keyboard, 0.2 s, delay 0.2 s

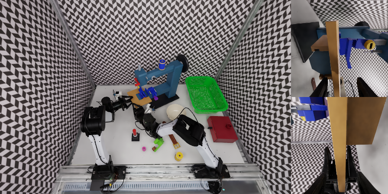R -93 731 499, -57 -1 82, -1 100 0, 56. L -113 724 560, 89 -1 46, 1 -100 -3, 46. Camera 884, -1 78 63, 100 2 0

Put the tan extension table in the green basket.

R> x1 L> x1
